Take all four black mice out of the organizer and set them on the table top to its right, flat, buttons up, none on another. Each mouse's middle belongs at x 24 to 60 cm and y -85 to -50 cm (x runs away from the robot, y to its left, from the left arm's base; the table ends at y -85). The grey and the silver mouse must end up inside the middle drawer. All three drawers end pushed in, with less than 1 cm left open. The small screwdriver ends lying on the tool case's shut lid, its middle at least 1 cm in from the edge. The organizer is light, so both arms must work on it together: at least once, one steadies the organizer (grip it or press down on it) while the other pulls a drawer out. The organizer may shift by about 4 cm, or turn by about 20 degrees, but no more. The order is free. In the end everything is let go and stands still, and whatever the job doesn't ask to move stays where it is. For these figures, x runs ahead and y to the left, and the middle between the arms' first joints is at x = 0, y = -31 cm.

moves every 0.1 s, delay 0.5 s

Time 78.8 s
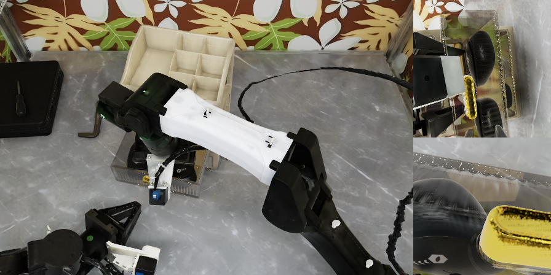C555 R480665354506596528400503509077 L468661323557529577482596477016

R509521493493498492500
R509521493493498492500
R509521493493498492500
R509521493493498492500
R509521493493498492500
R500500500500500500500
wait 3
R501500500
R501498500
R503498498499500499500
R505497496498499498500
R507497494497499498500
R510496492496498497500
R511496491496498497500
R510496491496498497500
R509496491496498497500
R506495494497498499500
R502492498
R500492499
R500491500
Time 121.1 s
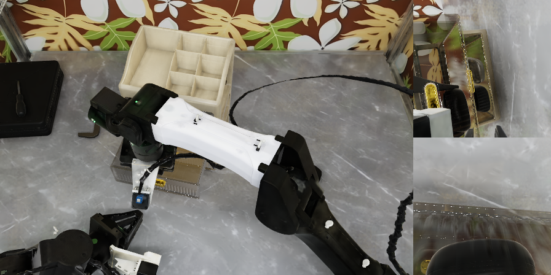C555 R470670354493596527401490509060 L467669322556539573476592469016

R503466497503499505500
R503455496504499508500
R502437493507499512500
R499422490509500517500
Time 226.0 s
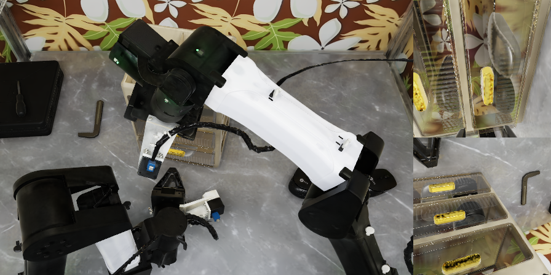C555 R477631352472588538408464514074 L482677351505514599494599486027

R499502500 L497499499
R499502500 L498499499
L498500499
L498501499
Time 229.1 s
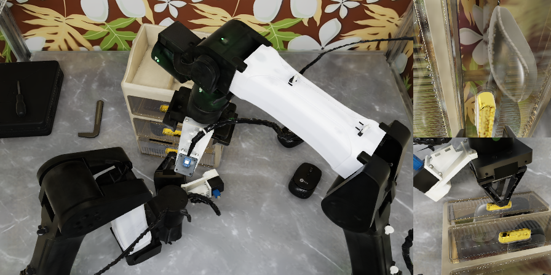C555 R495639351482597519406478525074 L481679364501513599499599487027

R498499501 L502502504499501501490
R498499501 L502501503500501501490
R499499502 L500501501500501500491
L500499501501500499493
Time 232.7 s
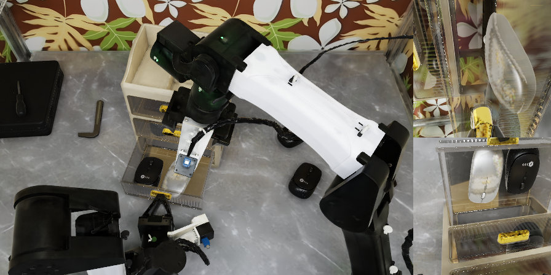C555 R491644352484597516405481524074 L476680338503514599498599486014

R475524502 L496499499
R484517499 L497499500
R492507497
R495499497 L503499488500502501500
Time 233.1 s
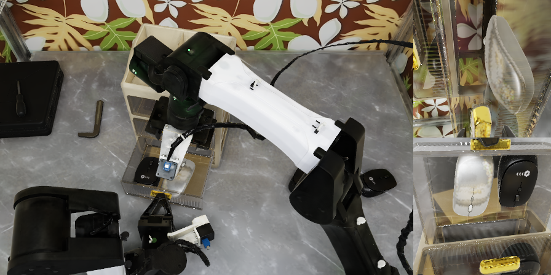C555 R484652354486598514404483523074 L476680337504514599499599486026

R495499497 L506499478500504501500
R496499497 L508499473500505501500
R496500496 L504501480499503501500
R497500497 L502503486499502503500
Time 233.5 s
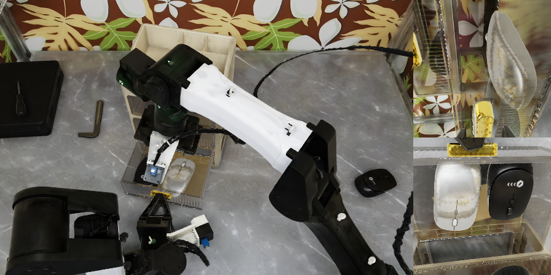C555 R479658355487598513404484523074 L475680337502513599499599487026

R497500497 L502503490499503503500
R498501498 L503502491500504503500
R500503499 L505500492500504501500
R501504500 L505499492500504500500
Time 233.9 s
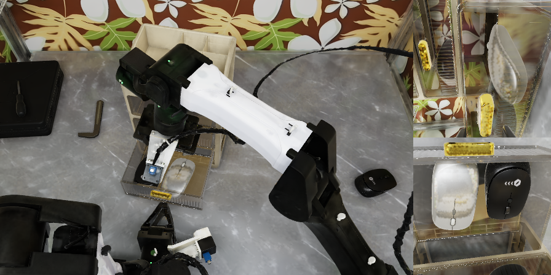C555 R478658355486598513404483524074 L479678329510514599499599486026

R501503500 L505498493500504500500
L504499493499504501500
L504499494499504501500
L503500496499503501500
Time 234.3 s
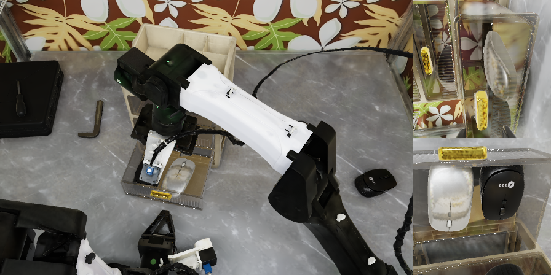C555 R477657355485598513405482524074 L480679326514514598496599486026

L502501498
L501503500
L501503500
L501502500
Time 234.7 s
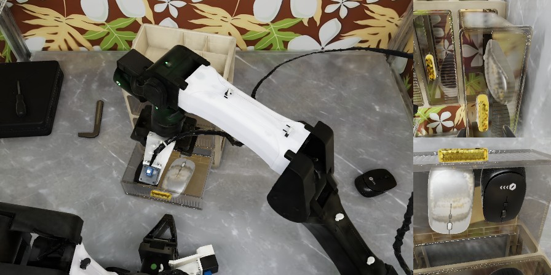C555 R477658355485598512405483524074 L481678324518514597496599486026

L502502500
L502502500
L502502500
L501502500
hold
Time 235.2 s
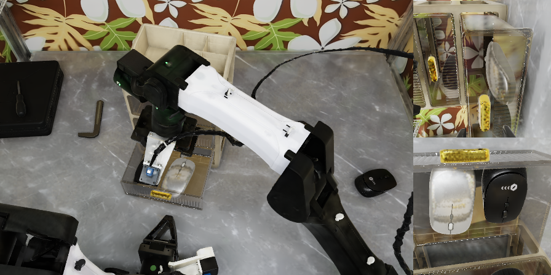C555 R478658355486598512405483524074 L481678324519514597496599486026

hold
hold
R505513498498502495500 L498505497498502501495
R510526496497503490500 L497508494495503502495
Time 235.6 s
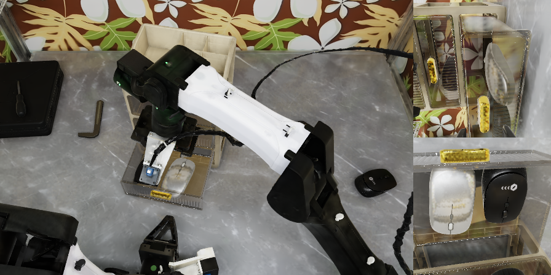C555 R478658355486598512405483524074 L482678323519515597496599486026

R515539494495505485495 L496511491492504502500
R518549492494506481495 L496511489490504502500
R514553495496504485494 L498508492492503501500
R511552497499503490500 L499506496495501501500
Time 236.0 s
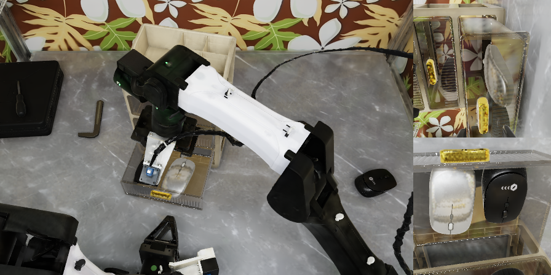C555 R478658355486598512404483524074 L482678323520516597496599485024

R507537500501502495500 L499503498
R499524506504501500500
R493515509506501504500 L502498499
R496515507505501503500 L504497499
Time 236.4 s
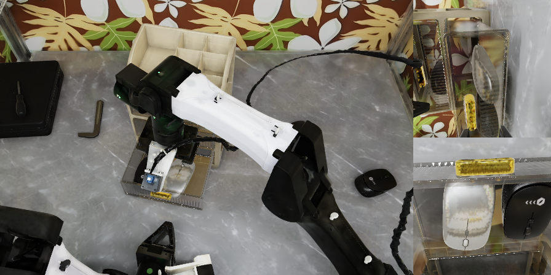C555 R481670353499600506404497528068 L481681321524523594492597478021

R499513505504501502500 L504497499
R498504506505501502500 L502497499
R499500506505501502500 L501498500
R503497504504500500500
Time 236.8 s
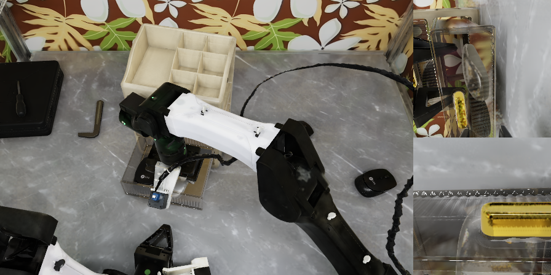C555 R483685351505600503404504529067 L480683320523526594490597476021

R507496502503499498500
R511496501502498496495
R514496500501497494495
R517496499500496492500
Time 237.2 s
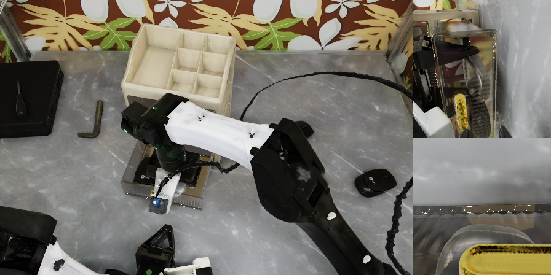C555 R483689352504600504404503529067 L480682320524526594491597476021

R520496498500496491500
R518496498500497492500
R514497499500497494500
R512490499501498496500
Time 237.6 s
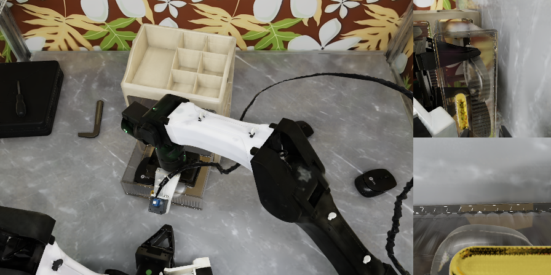C555 R483689352504600504404503529062 L480682320524526594491597476021

R511484499501498497500
R505471498501499500500
R498459497500499503500
R483459498501499509500
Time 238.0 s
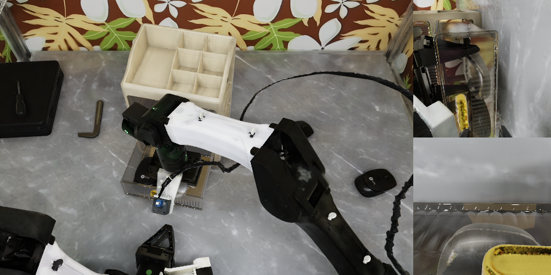C555 R485689352507600504404506526062 L481682320524526594492597476021

R476469496500499512500
R476484492498498511500
R480491491498498509500
R479494494499499510500
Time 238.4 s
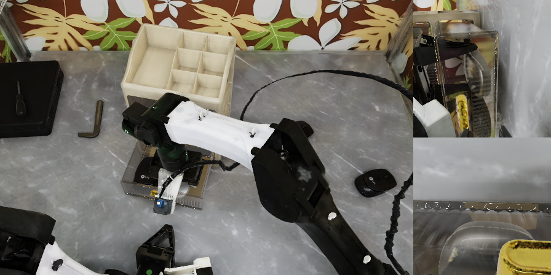C555 R485685352507600504404506526062 L481682320524526594492597476021

R480497497500500510500
R481498498500500509500
R484499498500500508500
R485499497501500507500
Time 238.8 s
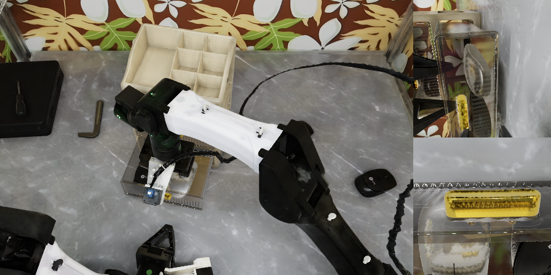C555 R478678352496600505403495525062 L481682320524526594492597476021

R486500497500500507500
R487499497500500507500
R486496498501500507500
R490496498501501506500
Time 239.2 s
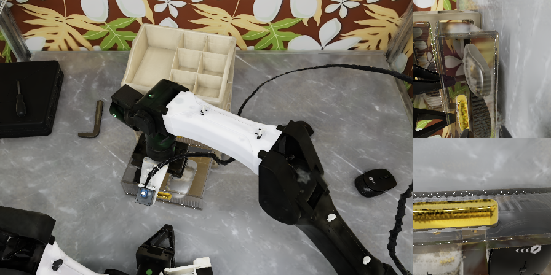C555 R473678352488599505404488524062 L481682320524526594492597476021

R493494497501501504500
R496494497500501503500
R496492498500500503500
R496492498501500503500
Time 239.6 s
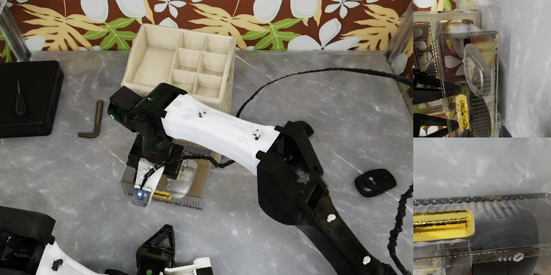C555 R469680352483598505404483524062 L481682320524526594492597476021

R497492498
R497492498
R498492498
R499492499
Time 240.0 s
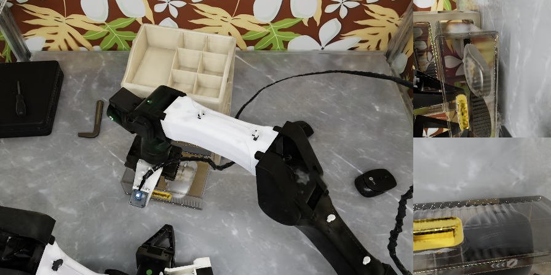C555 R469680352483598505405482524062 L481682320524526594492597476021

R500495500
hold
hold
R501503500
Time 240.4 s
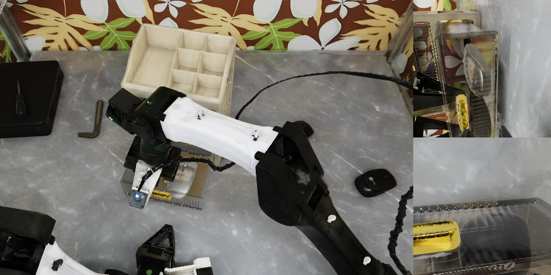C555 R468679351481598505405480524062 L481682320524526594492597476021

R501502500
hold
hold
hold
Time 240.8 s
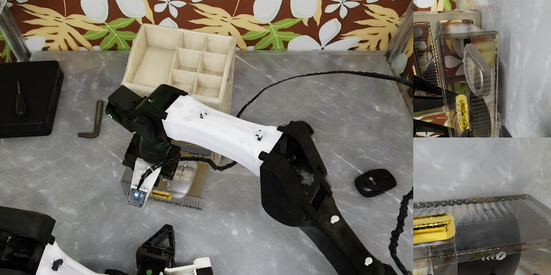C555 R468678351480598506405479524062 L481682320524526594492597476021

hold
R497509501500500501500
R493518501500500503500
R491522502500500503500
R490519503501500504500
R488512505502500504500
R491513503
R493511502
R495512501
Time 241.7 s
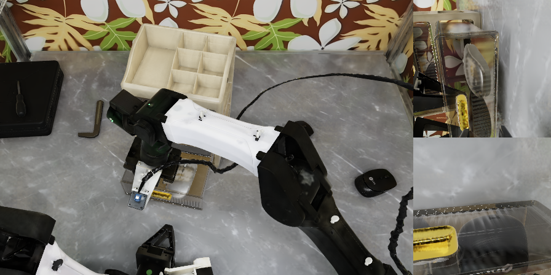C555 R468683350480598505405480524062 L481682320524526594492597476021

R497511500
R497510499
R498510499
R499510499
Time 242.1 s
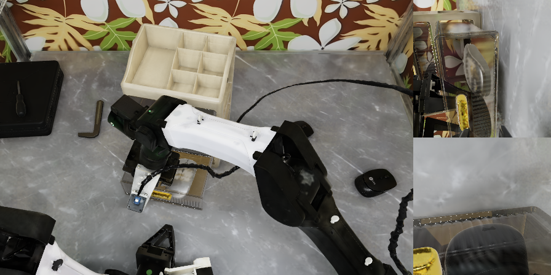C555 R466685352477597507406476524062 L481682320524526594492597476021

R501511498
R503511498498500497500
R506510498499500495500
R507508499500501494500
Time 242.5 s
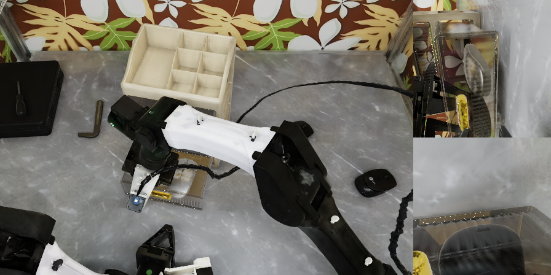C555 R465685352476597507406475524062 L481682320524526594492597476021

R510508500501501491500
R512508502503502489500
R513509505505501487500
R514509507507501485500
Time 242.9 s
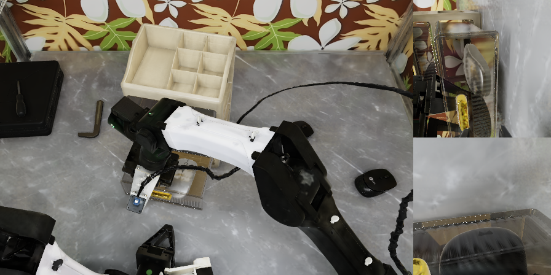C555 R465686352476597507406475524062 L481682320524526594492597476021

R515510509507500485500
R515510509507499486500
R515508507505499488500
R512506506504499491500
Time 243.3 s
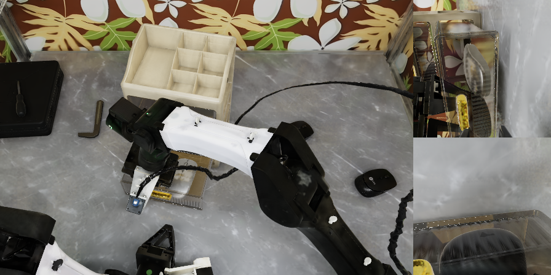C555 R466685352480598509405478524062 L481682320524526594492597476021

R508504505503499494500
R507504504502499495500
R506505505503499493500
R505505506504499491500
